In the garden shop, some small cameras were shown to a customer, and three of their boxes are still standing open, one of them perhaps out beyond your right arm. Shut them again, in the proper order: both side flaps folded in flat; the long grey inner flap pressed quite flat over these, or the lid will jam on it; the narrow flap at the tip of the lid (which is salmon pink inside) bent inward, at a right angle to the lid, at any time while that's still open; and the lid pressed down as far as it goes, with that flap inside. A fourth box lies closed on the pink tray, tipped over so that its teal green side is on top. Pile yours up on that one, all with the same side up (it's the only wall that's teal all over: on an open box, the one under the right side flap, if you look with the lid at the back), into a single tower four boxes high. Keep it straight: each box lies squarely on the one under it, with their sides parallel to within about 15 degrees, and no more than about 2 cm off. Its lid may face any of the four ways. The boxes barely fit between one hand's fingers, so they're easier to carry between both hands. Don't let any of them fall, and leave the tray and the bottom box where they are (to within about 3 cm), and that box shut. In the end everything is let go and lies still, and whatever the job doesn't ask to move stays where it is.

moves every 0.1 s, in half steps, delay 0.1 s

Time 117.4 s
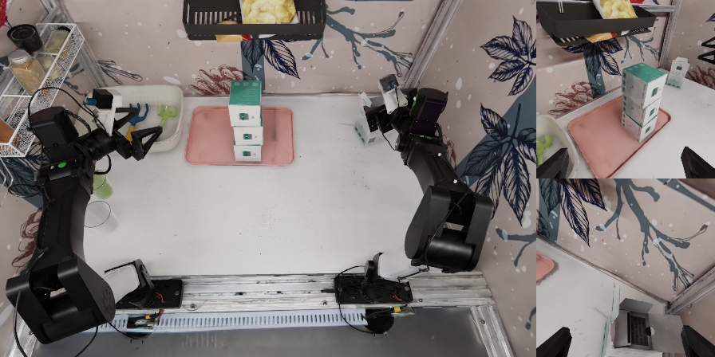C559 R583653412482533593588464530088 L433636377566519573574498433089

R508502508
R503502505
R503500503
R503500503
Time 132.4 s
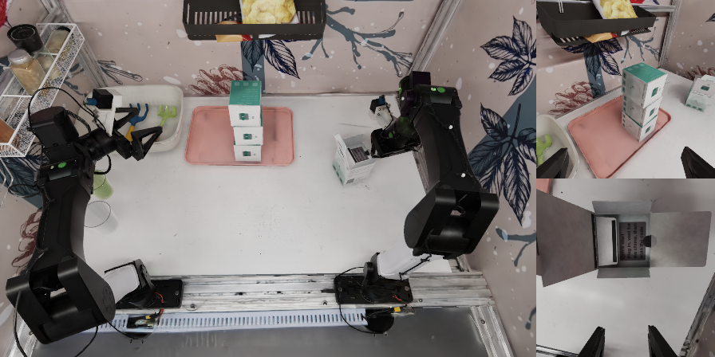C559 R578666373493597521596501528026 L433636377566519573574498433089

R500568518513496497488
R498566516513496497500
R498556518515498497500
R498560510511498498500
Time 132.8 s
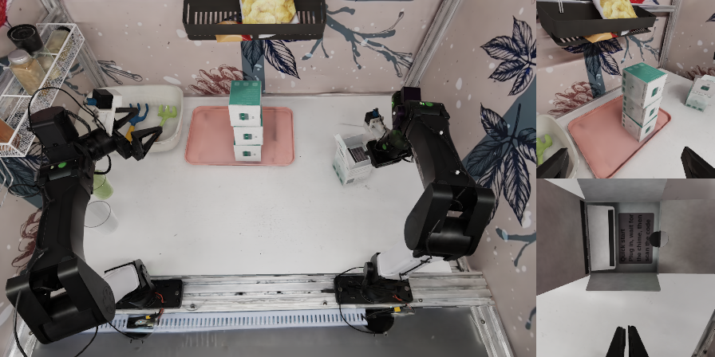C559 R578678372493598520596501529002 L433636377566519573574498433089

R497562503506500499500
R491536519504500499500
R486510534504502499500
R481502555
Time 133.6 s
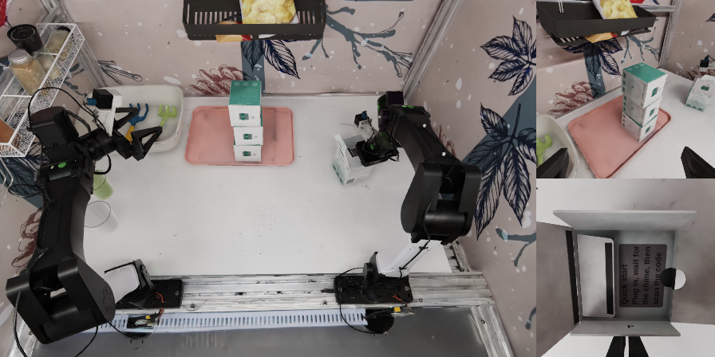C559 R575688382492598519595502530002 L433636377566519573574498433089

R487532546507502498500
R494530517500502498500
R495526495495502497500
R495486488490502498500
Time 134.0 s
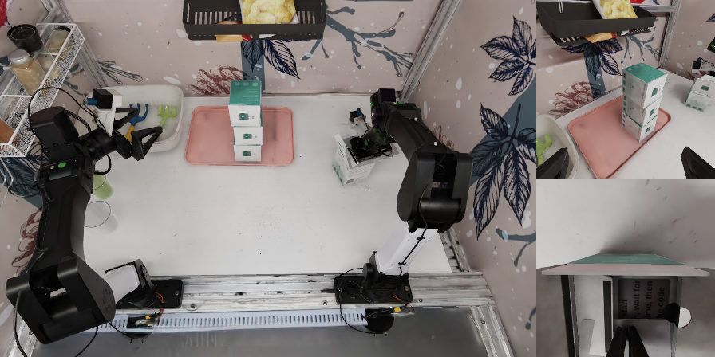C559 R573691387491598520595502531002 L433636377566519573574498433089

R494450484488502497500
R488420514493504496500
R482408539497504497500
R476446556497504497500
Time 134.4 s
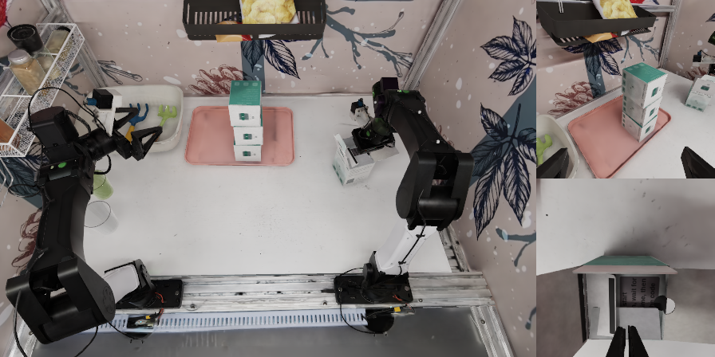C559 R572681391491597521595502530002 L433636377566519573574498433089

R474488557493504496500
R474514556491504496500
R480516542493504496500
R483522547501502496500
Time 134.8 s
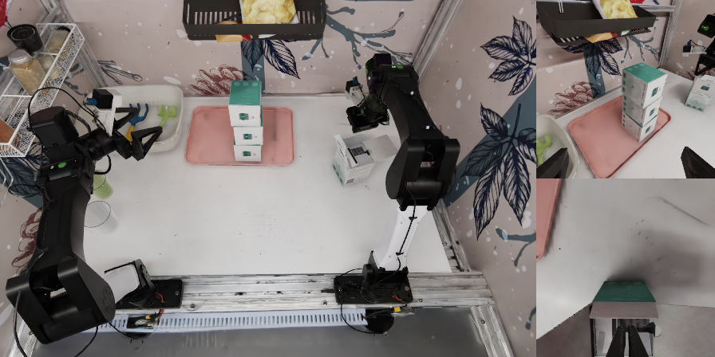C559 R568676403491597522595502530002 L433636377566519573574498433089

R483530554505502497500
R485530546505502497500
R488548532505502497500
R493560513
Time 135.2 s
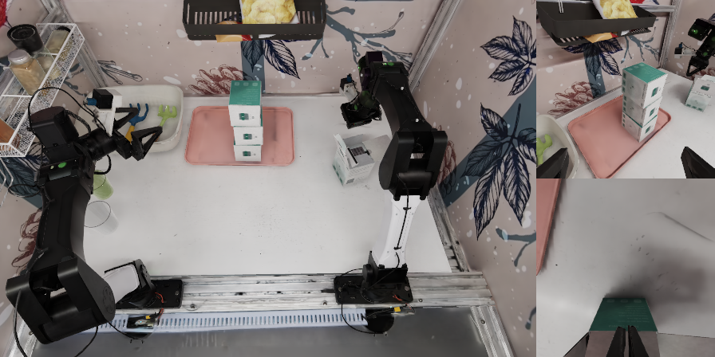C559 R566681410491597522595502530002 L433636377566519573574498433089

R502546484503500497500
R509518461
R516492452511500496500
R520478451517500498500
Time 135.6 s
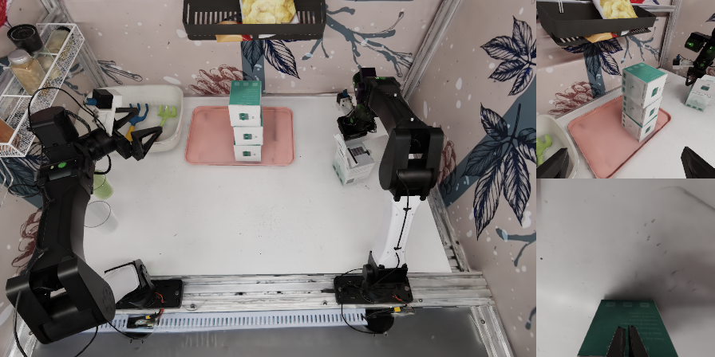C559 R566692405491598516595503531002 L433636377566519573574498433089

R522498460515500497500
R520522468511502496500
R511530472500500498500
R505524472497500497500
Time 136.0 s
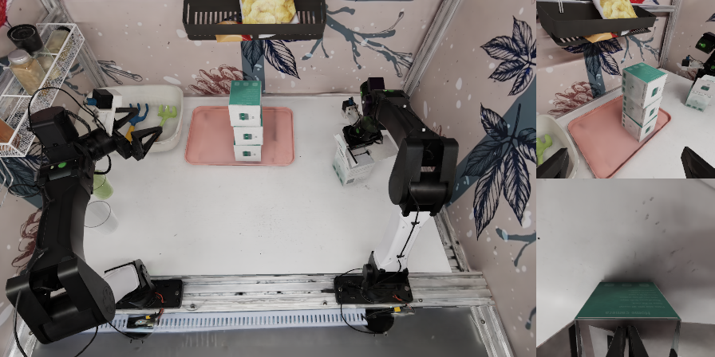C559 R569691398492597521595502530002 L433636377566519573574498433089

R505492470490500498500
R506460466490500498500
R513430454492500498500
R518408449500502498500
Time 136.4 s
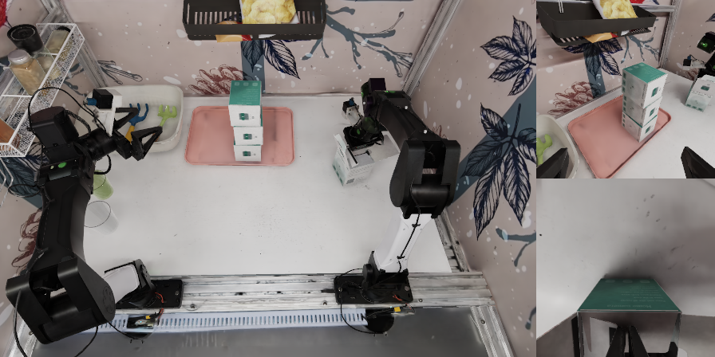C559 R569689396491598520595502531002 L433636377566519573574498433089

R516424459
R509448469
R502478484
R500494490
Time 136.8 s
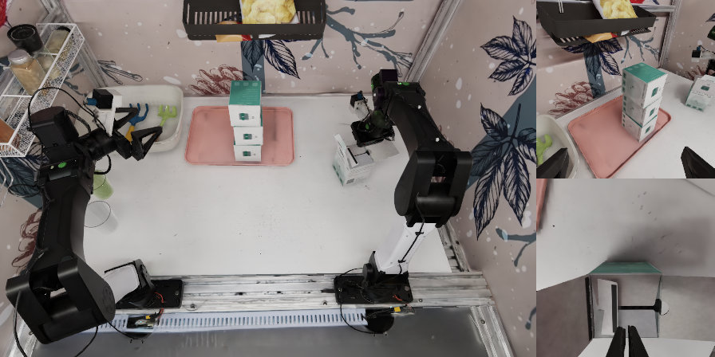C559 R571680391492597521595502530002 L433636377566519573574498433089

R502494492
R501494494
R501494496
R501494496
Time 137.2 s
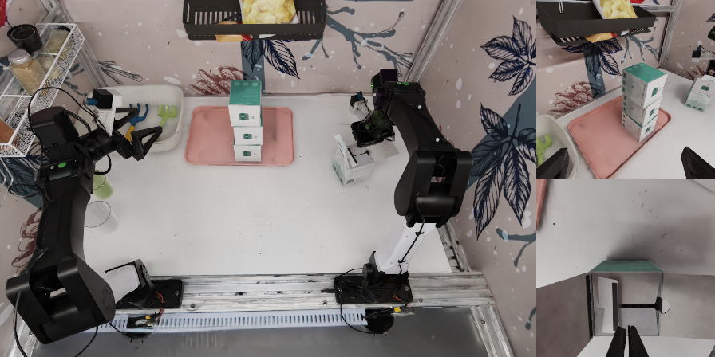C559 R571679391492598520595502530002 L433636377566519573574498433089

R501494496
R501496496
hold
R501504496
R501506496
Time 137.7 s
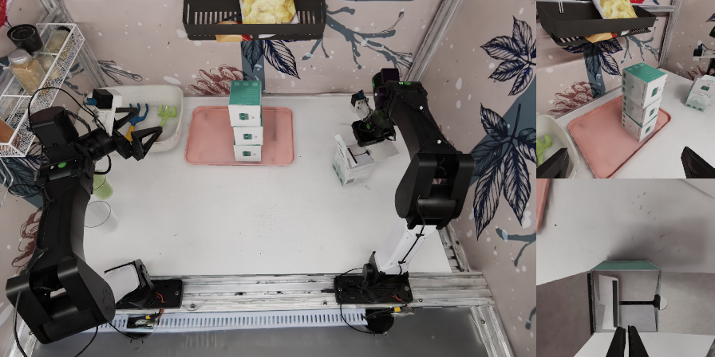C559 R572678391492597522595501530002 L433636377566519573574498433089

R500506498
hold
hold
hold
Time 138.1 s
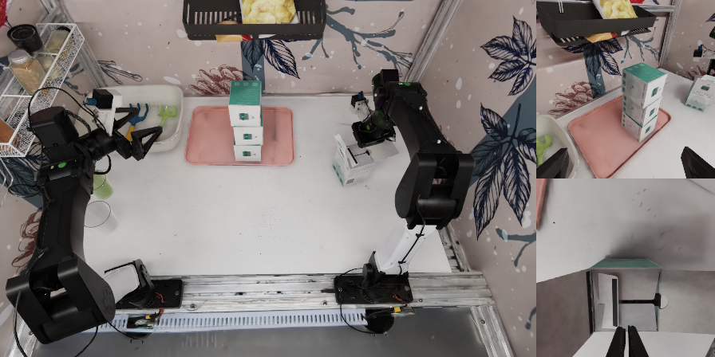C559 R572679390492598521595501530002 L433636377566519573574498433089

hold
R505496487516494504500
R512490476531490509500
R528480459544488513500
R541464467558488516500
R529466489550488514500
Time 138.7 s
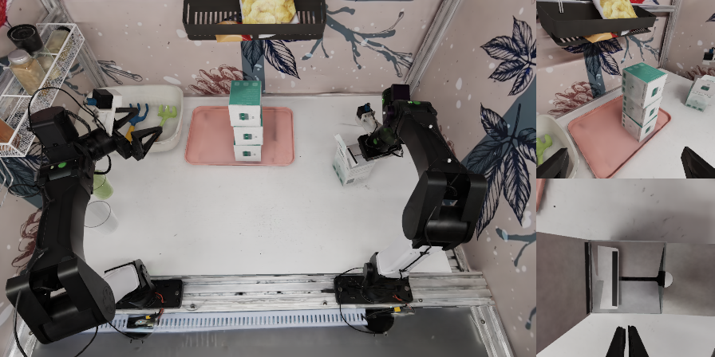C559 R575680380489595529595501531002 L433636377566519573574498433089

R539478507551486512500
R550488522551486512500
R549496518545488511500
R552500531548490507500
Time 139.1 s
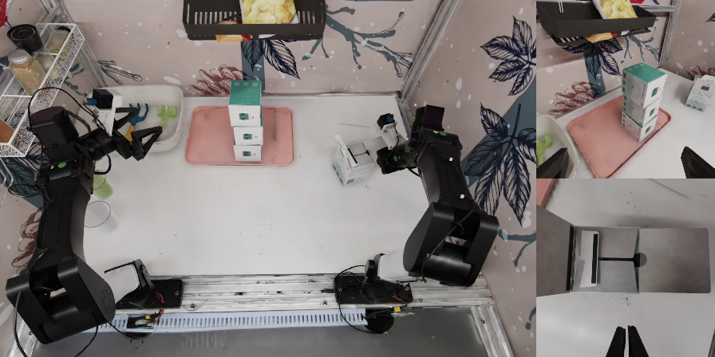C559 R585680376484587547595501531002 L433636377566519573574498433089

R548504547554490507500
R548510547552492508500
R549520551550494508500
R546524558550494508500
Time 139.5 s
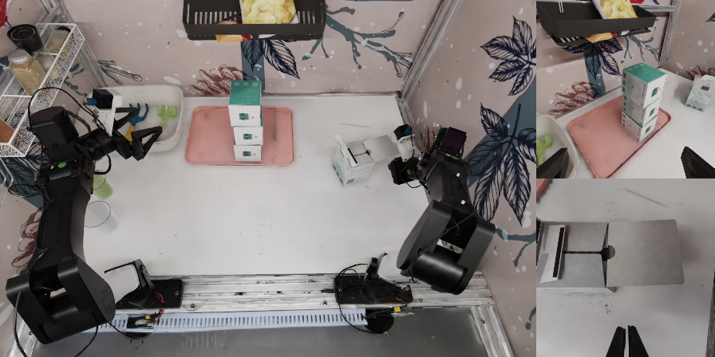C559 R594685377481577562595499530002 L433636377566519573574498433089

R540532557544494506500
R528540554534496506500
R518542556527498507500
R510522546521498505500
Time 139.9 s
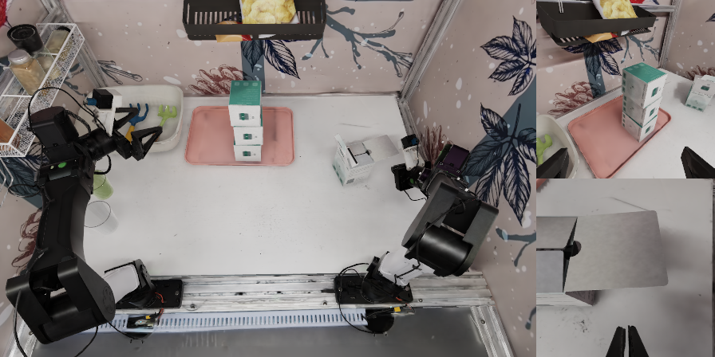C559 R599696381479567571596500529002 L433636377566519573574498433089

R496514542511500507500
R483504543504500507500
R475478535500500508500
R475448527496502507500
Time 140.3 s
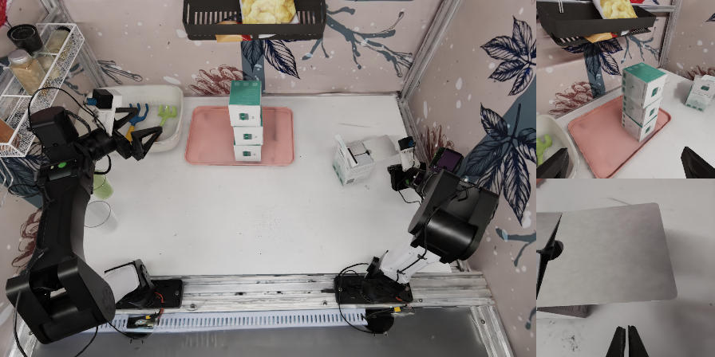C559 R598701385476566572596503529002 L433636377566519573574498433089

R472422522501506502500
R460410519506508499500
R442426511506508499500
R432444508503508503500
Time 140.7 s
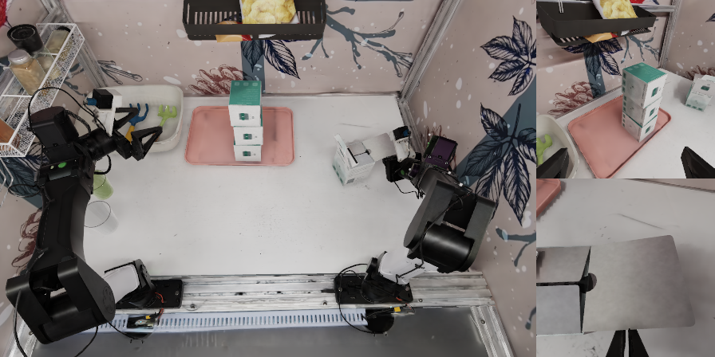C559 R592691387477565572596502529002 L433636377566519573574498433089

R427456511503508503500
R429464512503506503500
R448476510503508503500
R462500505501506502500
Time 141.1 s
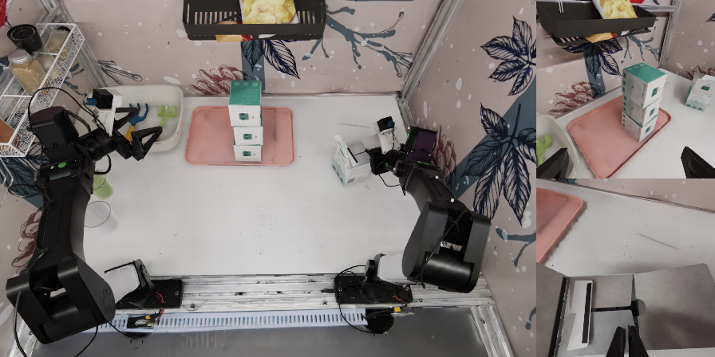C559 R579683388476563574595500530002 L433636377566519573574498433089

R470518503501506502500
R470522505503502503500
R472512512508500502500
R485496519512502501500
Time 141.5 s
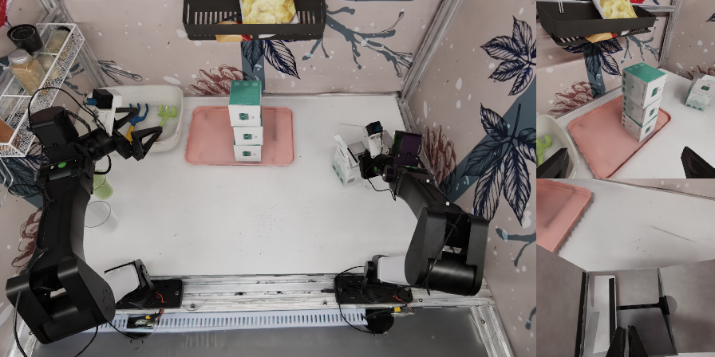C559 R573688386476566571595502530002 L433636377566519573574498433089

R493496519510502500500
R498500518510502502500
R496506516508502502500
R495512513
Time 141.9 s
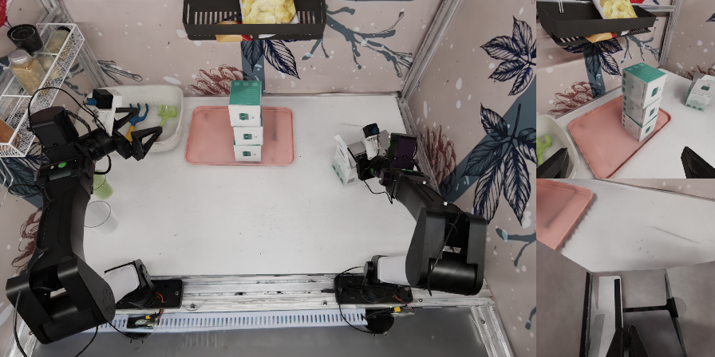C559 R572689386477565572595501530002 L433636377566519573574498433089

R495512513
R495510513506500501500
R493514511
R494514509
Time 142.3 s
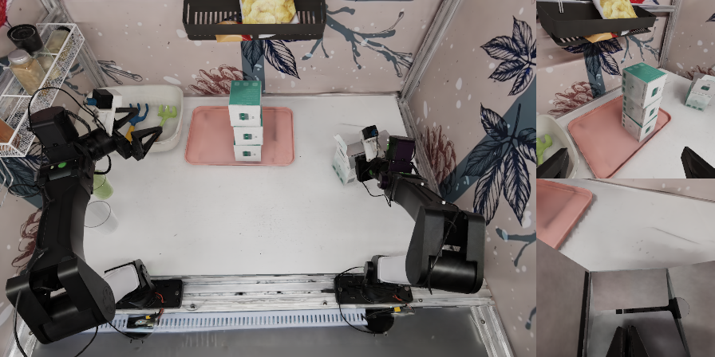C559 R571690387477563574595500530002 L433636377566519573574498433089

R494514507
R495512505
R495512505
R496514501
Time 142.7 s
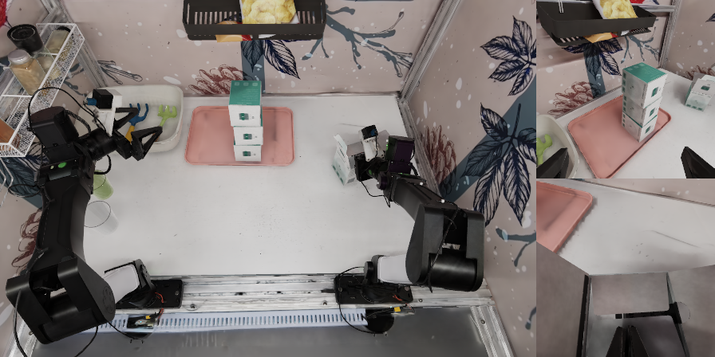C559 R571690388477562575595499530002 L433636377566519573574498433089

R498512500
R499512496493500502500
R499512494494500501500
R499510494494500501500
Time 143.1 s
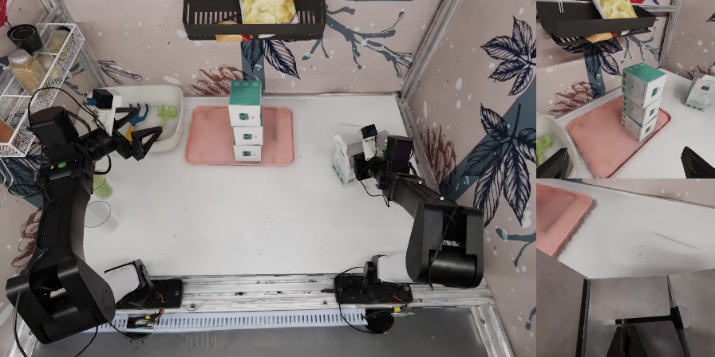C559 R571690389476561576595500530002 L433636377566519573574498433089

R499510494494500501500
R499510494
R500498467480500497500
R502486439466498496500
R506476413461498491500
R513472396462498487500
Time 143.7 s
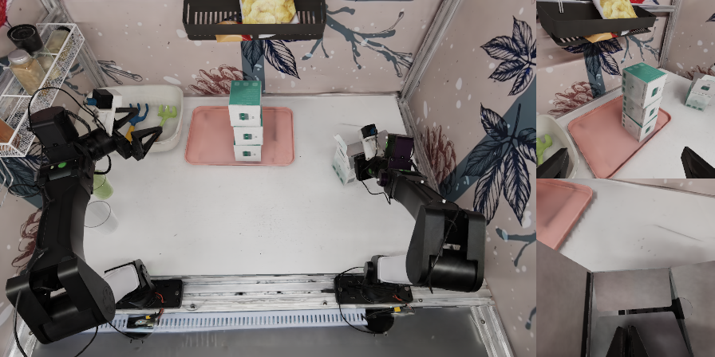C559 R571690385477568570596502530002 L433636377566519573574498433089

R516468415475498486500
R518456424481502483500
R521446429486504480500
R523440438490506481500
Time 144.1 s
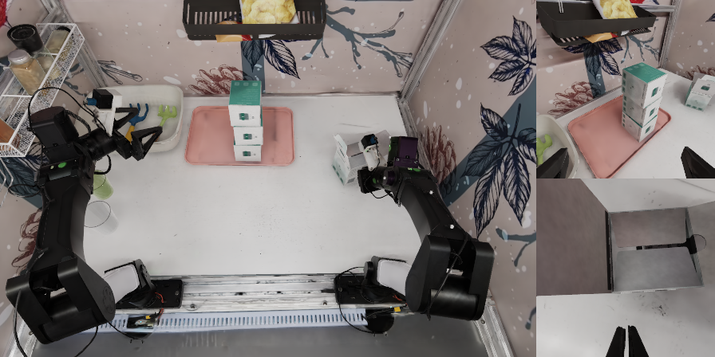C559 R571690369481582554596503529002 L433636377566519573574498433089

R504430439491508477500
R482428438490510475500
R454434462491508477500
R446444487494510480500
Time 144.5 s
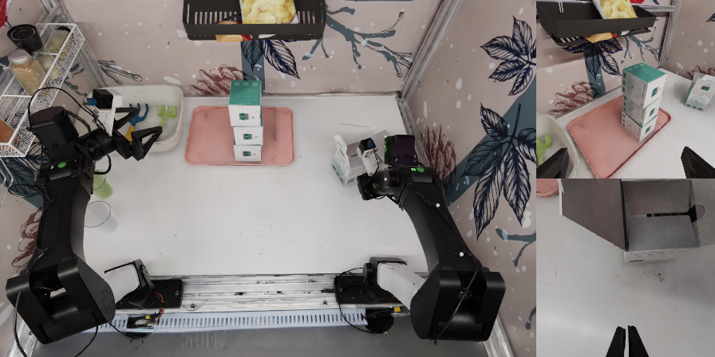C559 R569683359490589545595496529002 L433636377566519573574498433089

R457458506497514485500
R462466532495512486500
R461466552495508488500
R451462568495502488500
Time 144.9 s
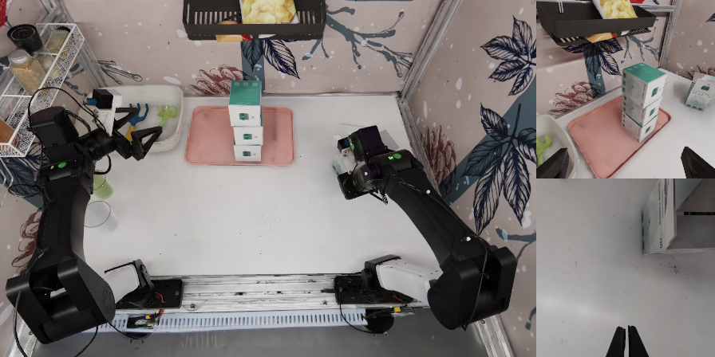C559 R559681357499594535594490532002 L433636377566519573574498433089

R456466580493500488500
R469466585489500487500
R483468578490500489500
R488468577492498492500
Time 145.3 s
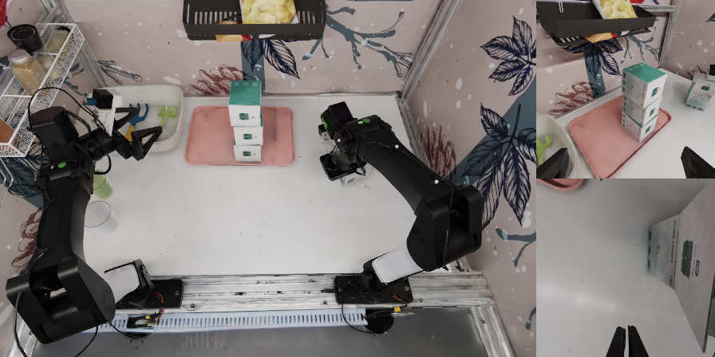C559 R551681369506597524593486535002 L433636377566519573574498433089

R490468576492496492500
R491468574494494492500
R523466565501494496500
R557460553506494499500
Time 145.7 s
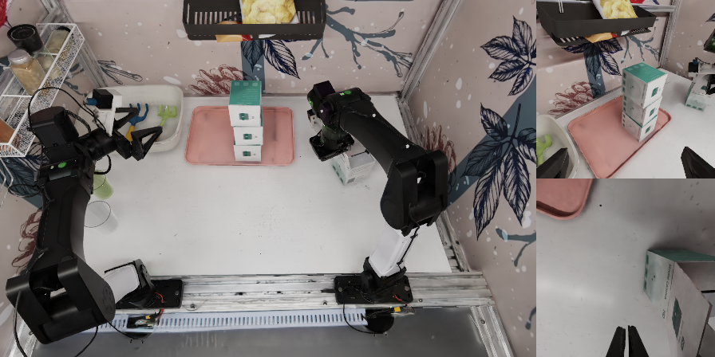C559 R547680381510598516591485538002 L433636377566519573574498433089

R566456543512494503500
R565458546514494503500
R564466550513492505500
R556468550513492505500
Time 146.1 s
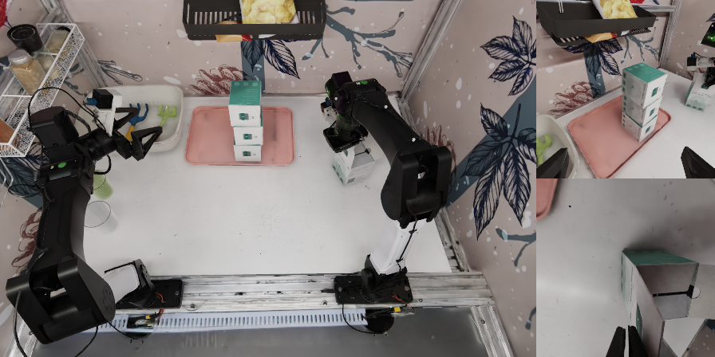C559 R558678386512598515592483537002 L433636377566519573574498433089

R564480550513494505500
R566490549513492505500
R559492547513492505500
R564486550514494503500
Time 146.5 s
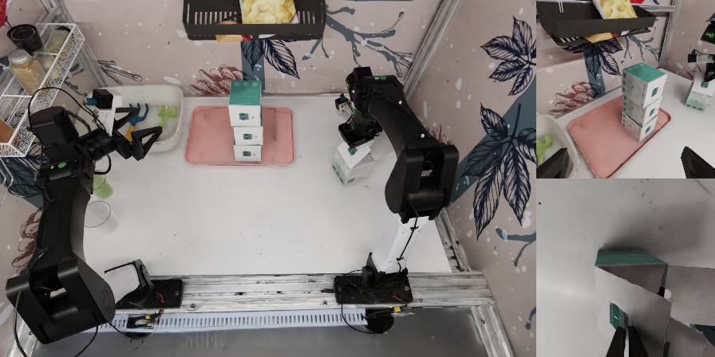C559 R569679390511598514592484537002 L433636377566519573574498433089

R560480549514496503500
R558474549514496503500
R540470540516496504500
R530470536514496503500
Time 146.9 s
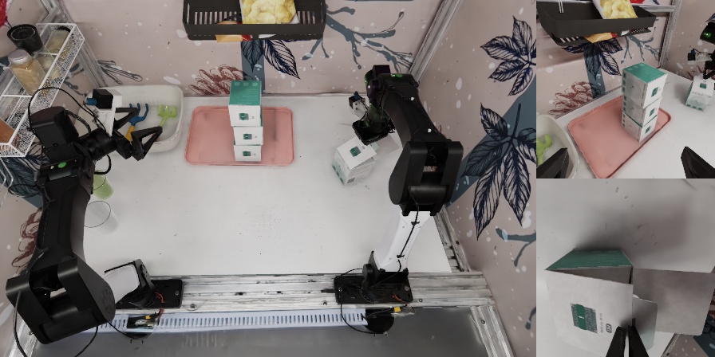C559 R579680394511598514592485536002 L433636377566519573574498433089

R527470535514496503500
R528470536514496503500
R530472530514498503500
R527472525512498503500
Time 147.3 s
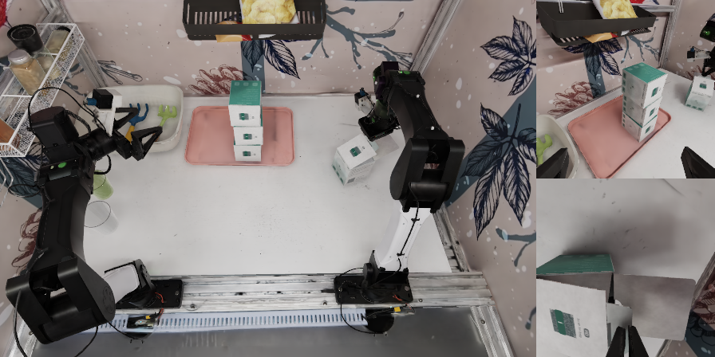C559 R583680397511598515592485536002 L433636377566519573574498433089

R521472526512498503500
R521472526512498503500
R521474526512498503500
R521474524512500503500
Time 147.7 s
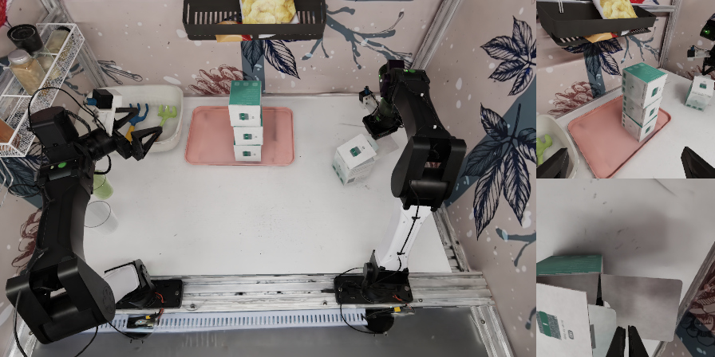C559 R586680398511598515592485535002 L433636377566519573574498433089

R517474523512498501500
R512474519512498501500
R508472518512498501500
R508472518512498503500
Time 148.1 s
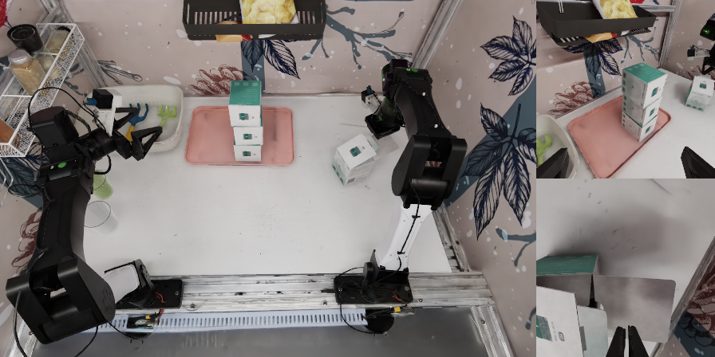C559 R588680399511598515592485535002 L433636377566519573574498433089

R508472518512498503500
R508472518512498501500
R507478514512498501500
R502486509508498502500
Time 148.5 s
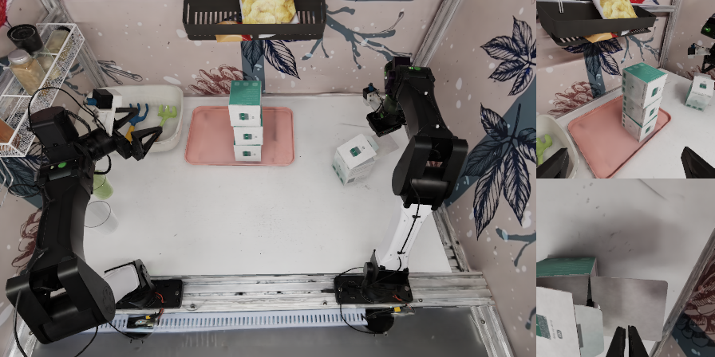C559 R588678400510598517592484535002 L433636377566519573574498433089

R501488506506500501500
R501488506
R501488506
R501490504
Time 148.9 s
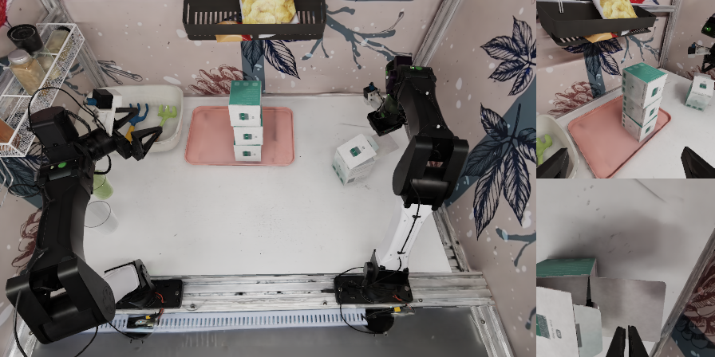C559 R588678400509598518592485536002 L433636377566519573574498433089

R500492502
R500494500
R500494500
R500494500
R500494498
R500496498
R500496498
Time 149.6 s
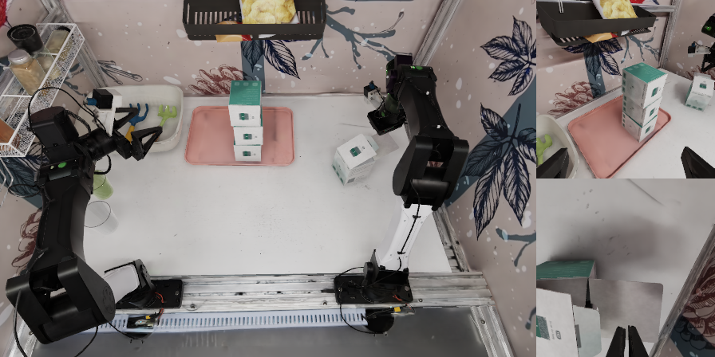C559 R589677401509598519592484535002 L433636377566519573574498433089

hold
hold
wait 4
R502522509504500499500
R506540520506500499500
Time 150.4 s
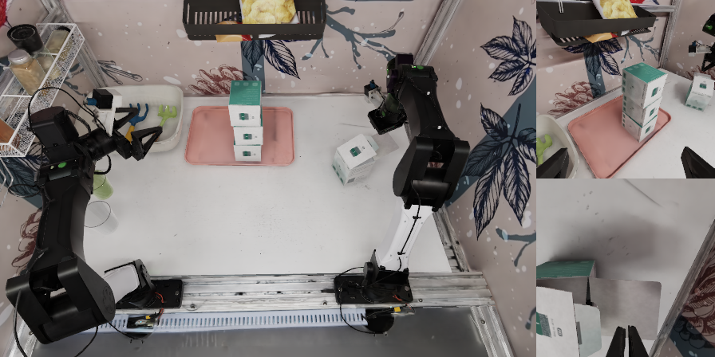C559 R589676401510597520592484535002 L433636377566519573574498433089

R507560514
R508568510502502500500
R494550499500502500500
R481528491498502500500
